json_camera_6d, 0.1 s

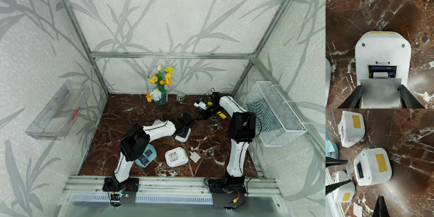R 248 75 942, -65 53 54, 59 -10 80, 0. L 125 160 917, 22 24 95, 90 32 -29, 53. Camera 892, 0 -62 -78
{"right": {"position": [0.248, 0.075, 0.942], "rotation": [-0.478, -0.843, 0.246, 0.586, -0.098, 0.804], "gripper": 0.000}, "left": {"position": [0.125, 0.160, 0.917], "rotation": [0.371, -0.917, 0.149, 0.903, 0.318, -0.288], "gripper": 0.053}}

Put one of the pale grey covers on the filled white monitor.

{"right": {"position": [0.248, 0.075, 0.942], "rotation": [-0.477, -0.844, 0.246, 0.586, -0.097, 0.805], "gripper": 0.000}, "left": {"position": [0.130, 0.160, 0.920], "rotation": [0.388, -0.915, 0.115, 0.896, 0.344, -0.282], "gripper": 0.047}}
